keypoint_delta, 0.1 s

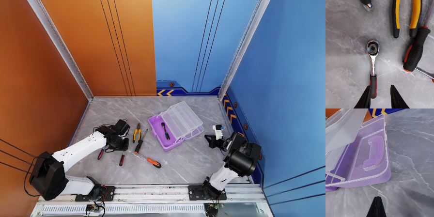R 295 833 456, -58 43 70, 81 40 42, 0. L -245 795 361, 4 98 18, 100 -3 -4, 29. Camera 883, 0 76 65, 100 0 0

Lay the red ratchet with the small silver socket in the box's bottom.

R500500500 L492513501494501500503500502
